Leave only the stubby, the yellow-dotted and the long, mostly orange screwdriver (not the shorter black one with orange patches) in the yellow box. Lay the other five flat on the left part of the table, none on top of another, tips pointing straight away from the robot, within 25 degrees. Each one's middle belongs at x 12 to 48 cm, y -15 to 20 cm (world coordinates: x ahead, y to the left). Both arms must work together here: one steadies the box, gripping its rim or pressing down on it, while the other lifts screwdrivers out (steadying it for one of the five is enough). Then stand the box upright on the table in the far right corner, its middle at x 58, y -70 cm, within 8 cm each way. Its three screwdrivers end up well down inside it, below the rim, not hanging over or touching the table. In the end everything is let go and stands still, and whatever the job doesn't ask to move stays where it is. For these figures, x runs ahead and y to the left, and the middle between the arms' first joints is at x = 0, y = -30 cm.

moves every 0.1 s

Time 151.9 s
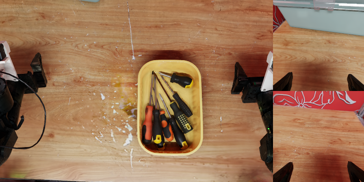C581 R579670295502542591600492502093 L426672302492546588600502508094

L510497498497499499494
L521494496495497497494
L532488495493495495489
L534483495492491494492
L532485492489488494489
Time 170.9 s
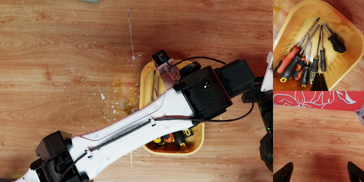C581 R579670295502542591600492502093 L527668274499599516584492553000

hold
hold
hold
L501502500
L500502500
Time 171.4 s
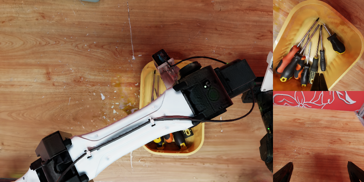C581 R579670295502542591600492502093 L528668274500599516584492553000

L500503500
L500503500
L500503499
L503516501500498501514
L505529504501495502510
L507541506502493502517
L507549508502492504508
L506545507501492504505
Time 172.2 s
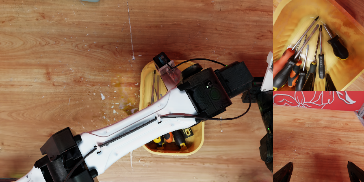C581 R579670295502542591600492502093 L529676276497599516582493556019

L506537506502494502500
L505528504502496500500
L505520504503497499500
L503519503502498500500
L503517503502498500500
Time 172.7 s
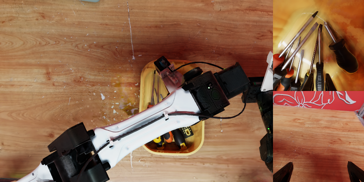C581 R579670295502542591600492502093 L530684277497599517581493558019

L501519502
L499519501
L499519501
L500519501
L499519501501498502500
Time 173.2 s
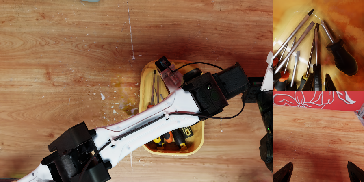C581 R579670295502542591600492502093 L531686277498598518581491558019

L498520500500498503500
L498519500500498503500
L498517500500498503500
L499514500501498502500
L499512501
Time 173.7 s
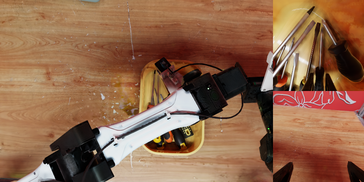C581 R579670295502542591600492502093 L531688277497598517581492558019

L499511501
L498511500
L498511499
L498510499
L499506499
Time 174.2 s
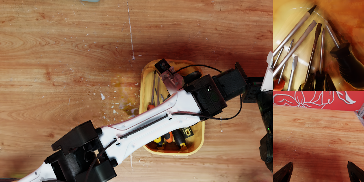C581 R579670295502542591600492502093 L531690277496598519580492559019

L499503500
L500502499
L500502499
L500502500
L500502499
L500502499
L500502499
L500502499
L500502499
L500502499
L500502500499500500481
L500502499499500500481
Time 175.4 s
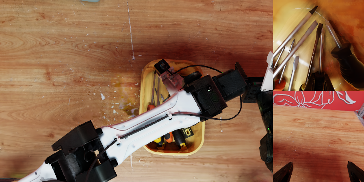C581 R579670295502542591600492502093 L531690277495598519580493559015

L500502500499500500486
L501502500499500500486
L501502500499500500486
L500488499
L499475499
L498461498
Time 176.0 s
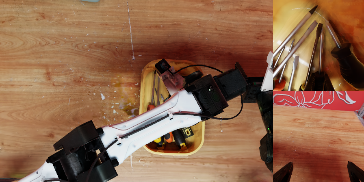C581 R579670295502542591600492502093 L531690277495598518580493559015

L496447497
L494438496
L492437494
L490454493
L487473491498500503490
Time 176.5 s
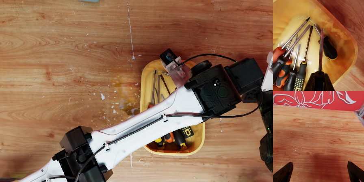C581 R579670295502542591600492502093 L533673279499598520580488559015

L484487490497500505490
L488489492498500503490
L493484495
L495483496
L497480497
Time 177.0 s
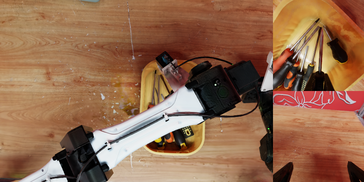C581 R579670295502542591600492502093 L530675277493598517580495560015

L499480498
L500481499
L501486500
L501494500
L502498501
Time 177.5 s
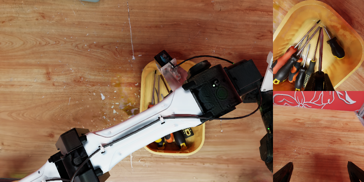C581 R579670295502542591600492502093 L529670276495598518580493560015

L502499501
L502500501
L502500501
L502500501
L502500501
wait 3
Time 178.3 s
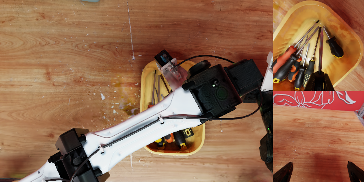C581 R579670295502542591600492502093 L529670276496598518580492560015

L501502501
L500502501
L500503500
L499504500
L499504500
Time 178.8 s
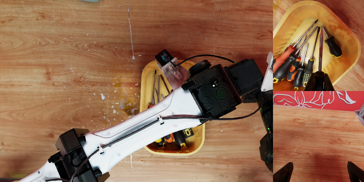C581 R579670295502542591600492502093 L530669277497598519580491560015

L498504499
L498502499
L499502500
L500498500
L500498500
L488497499500505501490
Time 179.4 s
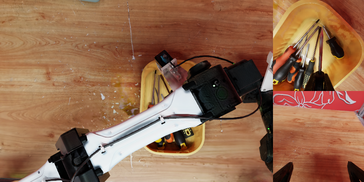C581 R579670295502542591600492502093 L529671276495598518580493560014

L475497497499510501490
L464494496500516501490
L467486502502519497490
L469486507503520495490
L468492507502521496490
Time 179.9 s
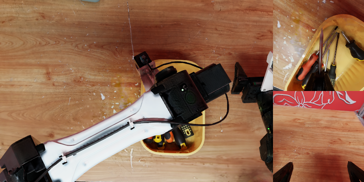C581 R579670295502542591600492502093 L513669272493598516589498545014

R496497498494500500495 L466498504501521499490
R491494496488499501495 L465499503501520499490
R487489495482499502490 L465499502501518499490
R483488493477499502493 L463499501501516499490
R483498487471500503490 L463499501501514499490
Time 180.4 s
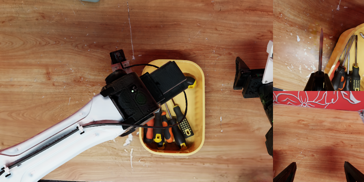C581 R576663296499549587600493505082 L498669272495599516596500529014

R483507480466500503493 L463501501501512499490
R484512476464501502489 L462503500501510499490
R484511475464501502493 L462504500501509499490
R484512475464501502490 L462504499501508499490
R485513473464501502494 L462504500501508499490
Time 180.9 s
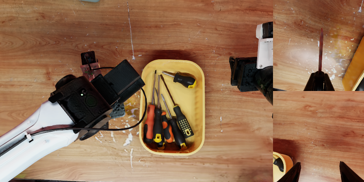C581 R568659296495575566600499508066 L481669270497599516598500520014

R485512472464501502491 L461504499501508499490
R484510472465500502494 L461504499501508500490
R483509473465500502490 L461505498501508500490
R482508472466500502493 L461505498501508500490
R481507471466499503491 L460506498501508500490
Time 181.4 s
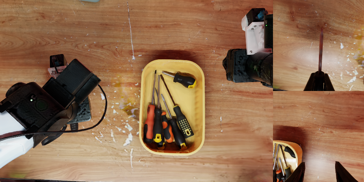C581 R561660294492594533600505508050 L461670269497599516599500515014

R480507470466499503494 L460505498501508500490
R480507470465500503492 L461505498500509500490
R480507469465500503494 L461505498500509500490
R480507468465500503492 L461506497500510500490
R481507467465500503494 L461507496500510500490
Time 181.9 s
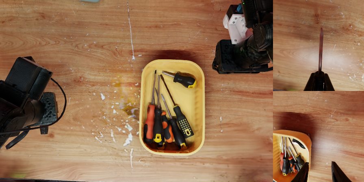C581 R555662292489599504599511507038 L445671268498599516599500513014

R483505468468500503494 L461506496500510501490
R485504469470500502500 L461506497500511501490
R490500472477500502500 L461506497500511500490
R494498476483500501500 L461507496500511500490
R497496479488501501500 L462507496500512500490
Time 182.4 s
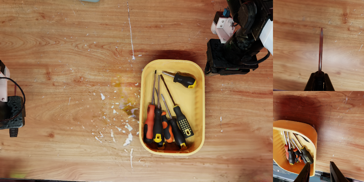C581 R550665289486597480599516505032 L427672266498599515600501509014

R497496482490501501500 L462506497500513500490
R497496485491501501500 L462509498501513500490
R497496486492500500500 L463511498501512500490
R498497488493500500500 L470522498501512500490
R499499490494500500500 L477531501501511499490
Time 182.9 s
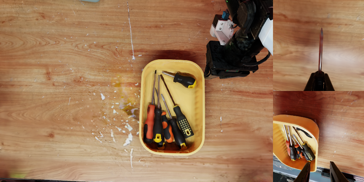C581 R549664287485596476598517504032 L411675264498599515600502504014

R500501493496501500500 L488537503501510499490
R501501496 L495537506502508499490
R501500499 L498529510504506500490
L498523511505504500490
L498515511504502500490
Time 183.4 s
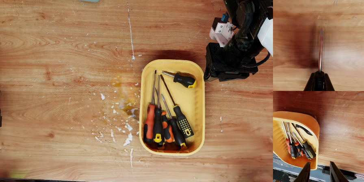C581 R549664285484595472598517503032 L408688262499599513600501497014

L498510509504502499490
L499507507503502499490
L500506504
L500496502500501499514
L501486502500501498514
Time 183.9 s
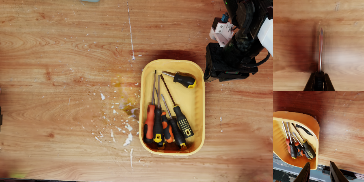C581 R549664285484595472598517503032 L408689264499599515600502497021

L504472502500501498512
L506461505
L519465505
L531475503
L541489499497499498500
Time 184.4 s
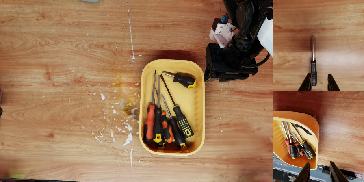C581 R549664285484595472598517503032 L412677267499598519600502493027

L540495500497497499500
L539496503498495500500
L536495507500493500500
L536494510501493500500
L536495511500492501500
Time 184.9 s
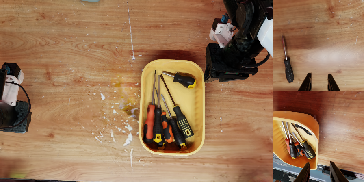C581 R549664285484595472598517503032 L433675265502599515599500490027

L537497510500493501500
L537497511500493501500
L537497511501493501500
L537497512501493501500
L538497512501493501500
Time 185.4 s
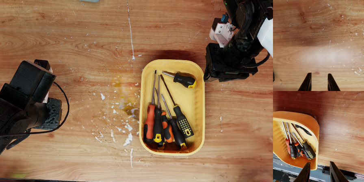C581 R549664285484595472598517503032 L450674267502599514600500490027

L538497512501493502500
L539497513501494502500
L539498512501494502500
L538499512501494502500
L538499511501495502500
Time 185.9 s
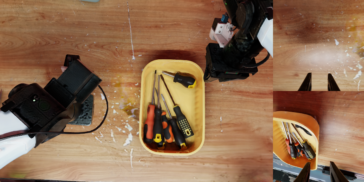C581 R549664285484595472598517503032 L466672269502599515600499492027

L537499510501495502505
L538500510501496502505
L538500510500496502500
L538501510500496503500
L538502509500496503500
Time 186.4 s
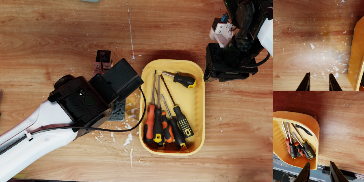C581 R549664285484595473598517503032 L485670272503599516600498493031

L537503507500497503500
L537504504500497504500
L537504502500497504500
L537505498500497504500
L534506496500497504500
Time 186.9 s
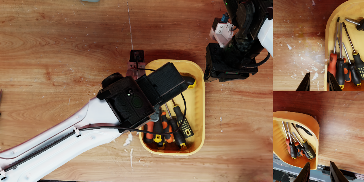C581 R549664285484595473598517503032 L502669271504599516600497494031

L521508497500497504500
L517509496500497505494
L514509496500497505494
L516509497501497505500
L514509497501498504500
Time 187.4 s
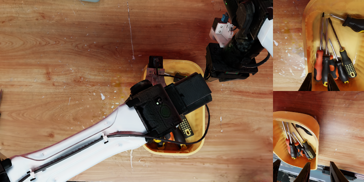C581 R549664285484595473598517503032 L512669268503599516600498495026

L510509497500498504500
L507509499500498504500
L507509500500498504500
L507510499501499504500
L507510498501499504500
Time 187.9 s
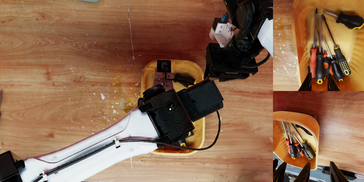C581 R549664285484595473598517503032 L516669265503599516600498496026

L506511498501499504500
L505510500501499504500
L502510502501499504500
L500510504501499504500
L499509504501499504500
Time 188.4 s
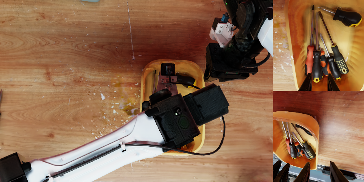C581 R549664285484595473598517503032 L518670264503599516600498496026

L499509504501499504500
L499510504501499504500
L499509503500499504500
L499506502
hold
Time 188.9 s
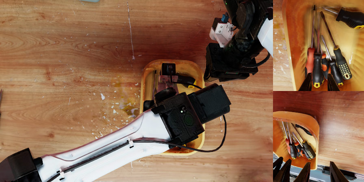C581 R549664285484595473598517503032 L518672265499599516600502497026

hold
hold
hold
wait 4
R497509496 L497511499500501499495
R494518493500502500500 L494523498500501499495
